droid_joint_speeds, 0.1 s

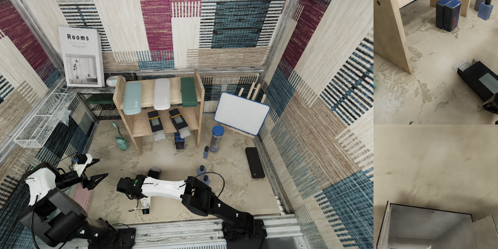R joints 74 141 120 -61 25 -112, 220 160 31, 43 1 -90, -4 100 -1, 92. L joints 48 87 66 -87 65 111, 256 353 209, 56 -71 -42, -79 -62 0, 92. Camera -83 -31 900, 64 -4 -77, -6 -100 0

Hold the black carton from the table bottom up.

[0.00, -0.01, -0.02, 0.02, 0.00, 0.00, 0.00, 0.00, 0.00, 0.00, 0.00, 0.00, 0.00, 0.00]
